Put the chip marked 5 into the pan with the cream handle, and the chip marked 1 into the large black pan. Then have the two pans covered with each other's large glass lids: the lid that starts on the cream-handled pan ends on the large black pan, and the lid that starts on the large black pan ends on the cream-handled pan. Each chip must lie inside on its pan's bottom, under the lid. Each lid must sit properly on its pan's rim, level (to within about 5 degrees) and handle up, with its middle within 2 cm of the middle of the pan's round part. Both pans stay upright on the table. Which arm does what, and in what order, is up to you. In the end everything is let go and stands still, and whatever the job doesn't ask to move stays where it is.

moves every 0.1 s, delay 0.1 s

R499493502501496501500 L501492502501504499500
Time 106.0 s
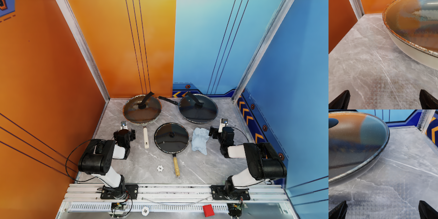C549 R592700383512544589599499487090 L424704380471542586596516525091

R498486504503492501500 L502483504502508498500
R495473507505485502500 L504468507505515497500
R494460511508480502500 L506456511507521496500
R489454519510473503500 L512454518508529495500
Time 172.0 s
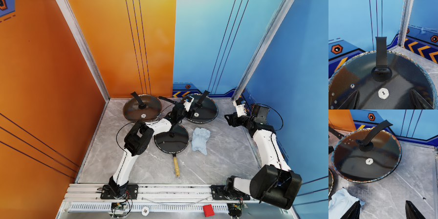C549 R597661380477557579596501528056 L546673410567518572573499432065

L498517499495500505500
L498516499496500505500
L498513499497500504500
L499509499498500502500
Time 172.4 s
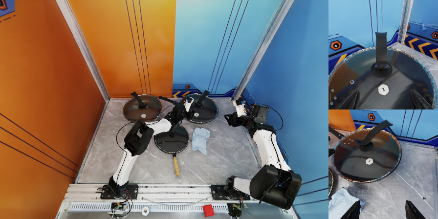C549 R597661380477557579596501528056 L546675410566522571573499432065

L499505500
L500502501
hold
hold
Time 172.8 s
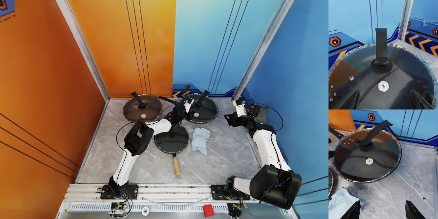C549 R597661380477557579596501528056 L545677410566524571573499432065

hold
hold
hold
hold
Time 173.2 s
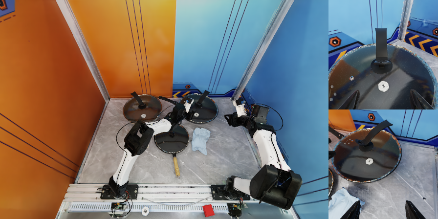C549 R597661380477557579596501528056 L545677410566524571573499432065

hold
hold
hold
hold
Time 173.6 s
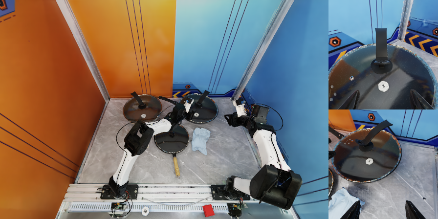C549 R597661380477557579596501528056 L545677410566524571573499432065

hold
hold
hold
hold
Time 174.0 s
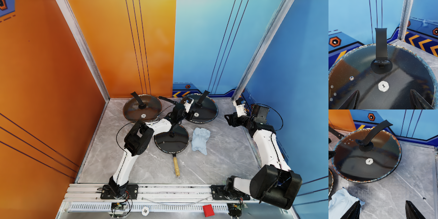C549 R597661380477557579596501528056 L545677410566524571573499432065

done
